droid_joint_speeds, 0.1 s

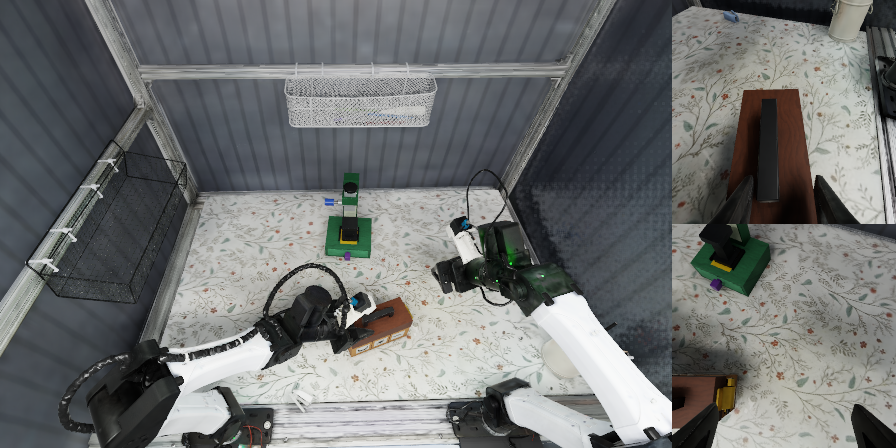R joints 15 60 60 -49 -2 -3, 278 -222 227, 61 21 -76, 33 -94 0, 92. L joints -51 74 31 11 19 11, 184 -15 129, 24 -84 -50, -96 -29 2, 42. Camera -122 54 880, 63 -1 -77, -2 -100 -1

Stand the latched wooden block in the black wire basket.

[-0.27, 0.01, 0.01, 0.02, -0.24, -0.26, 0.00, 0.01, 0.00, 0.01, -0.06, 0.03, 0.05, 0.54]
